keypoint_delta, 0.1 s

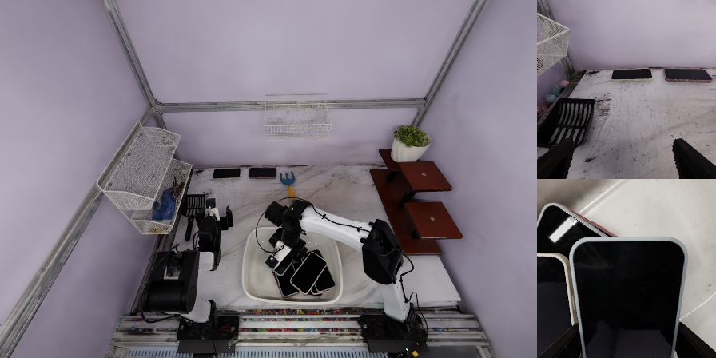R 44 817 350, -13 98 -12, -78 -3 62, 75. L -233 778 523, -10 24 96, 99 6 9, 89. Camera 911, -2 75 66, 100 2 0

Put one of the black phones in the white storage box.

R493515493461500530527500480 L500500500
